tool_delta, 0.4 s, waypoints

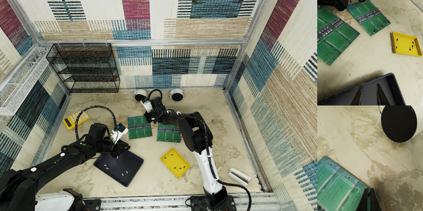R -80 850 632, -51 67 55, 74 0 67, 4. L -166 780 374, 69 65 31, 62 -32 -72, 19. Camera 884, 0 77 63, 100 1 0

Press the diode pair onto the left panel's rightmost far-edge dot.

R495500503501499500497 L500500500500500500499
